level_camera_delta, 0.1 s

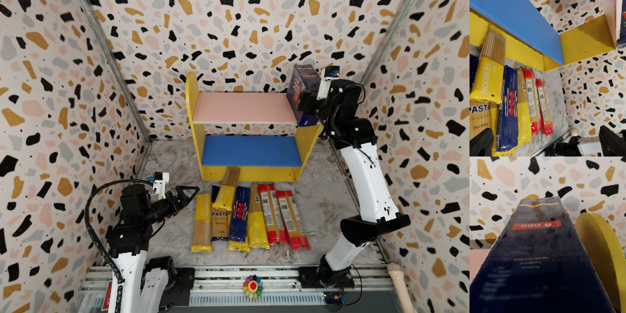R 274 373 593, 0 19 98, 100 5 -1, 79. L -145 594 331, 69 32 65, 50 -86 -10, 94. Camera 880, 1 76 65, 100 -1 0

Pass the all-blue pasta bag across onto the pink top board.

R501511485495500498501 L500500500500500500501
